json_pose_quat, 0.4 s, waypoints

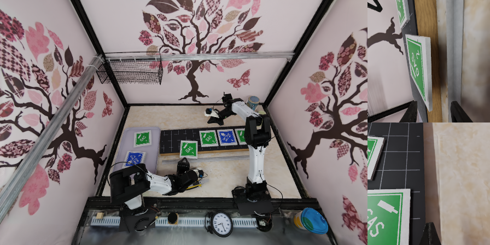R 452 -157 99, 9 70 -71, 100 -8 5, 0. L 208 37 51, 88 -21 -43, -42 11 -90, 42. Camera -148 54 902, 61 -4 -79, -10 -99 -3
{"right": {"position": [0.452, -0.157, 0.099], "rotation": [0.240, -0.672, -0.636, -0.293], "gripper": 0.000}, "left": {"position": [0.208, 0.037, 0.051], "rotation": [0.333, -0.519, 0.668, -0.416], "gripper": 0.042}}

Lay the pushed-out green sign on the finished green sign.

{"right": {"position": [0.441, -0.155, 0.066], "rotation": [0.258, -0.670, -0.639, -0.277]}, "left": {"position": [0.209, 0.023, 0.057], "rotation": [0.304, -0.526, 0.658, -0.446], "gripper": 0.043}}
